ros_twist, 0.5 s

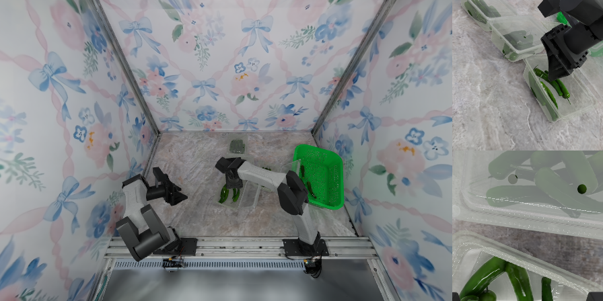R 275 21 38, 31 -4 -95, 6 -100 6, 34. L 204 281 128, 45 -79 -41, -70 -60 39, 74. Camera -126 59 886, 62 1 -78, 1 -100 -1

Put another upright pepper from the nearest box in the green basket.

right_twist: {linear: {x: 0.010, y: 0.000, z: -0.031}, angular: {x: 0.00, y: 0.00, z: 0.00}}
right_gripper: {position: 0.034}
left_twist: {linear: {x: 0.000, y: 0.000, z: 0.000}, angular: {x: 0.00, y: 0.00, z: 0.00}}
left_gripper: {position: 0.074}
